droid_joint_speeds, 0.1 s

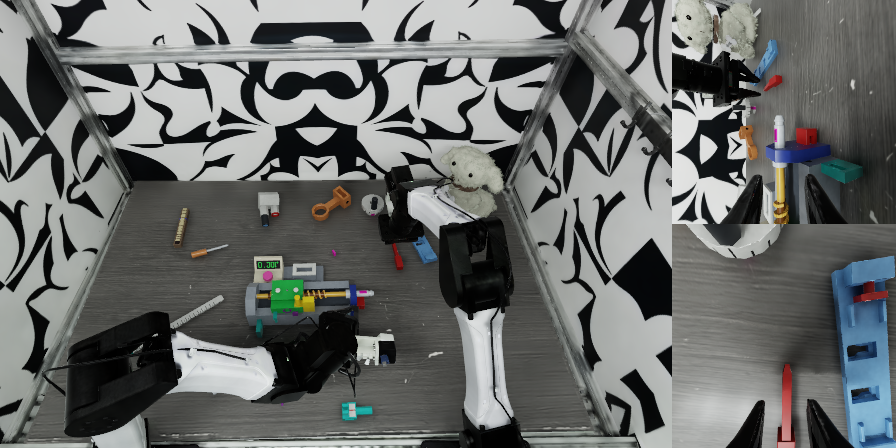R joints 12 132 106 -49 2 5, 503 -207 40, 28 2 -96, 11 -99 1, 30. L joints -69 104 50 23 -35 55, 249 -87 103, 77 -45 -45, -50 1 -87, 28. Camera -130 -47 861, 64 -1 -77, -1 -100 0

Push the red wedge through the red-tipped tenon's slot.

[0.00, 0.00, -0.01, 0.01, 0.00, 0.00, 0.68, 0.00, 0.00, 0.00, 0.00, 0.00, 0.00, 0.69]
